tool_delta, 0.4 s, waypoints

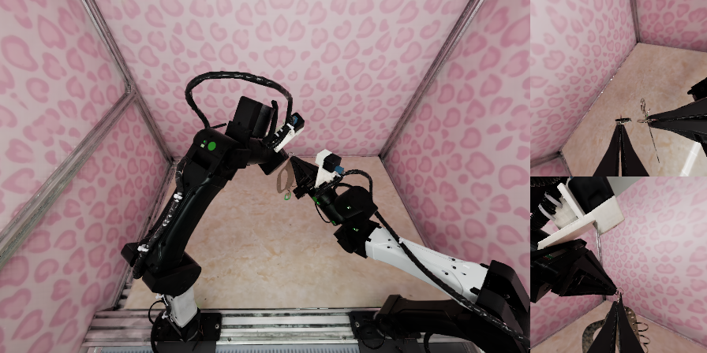R 77 400 388, -59 -32 74, 76 8 64, 2. L 34 389 414, 47 61 64, 57 34 -75, 2. Camera 800, -1 77 64, 100 1 0

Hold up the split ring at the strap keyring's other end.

R496498505491500503498 L499500500500500500498
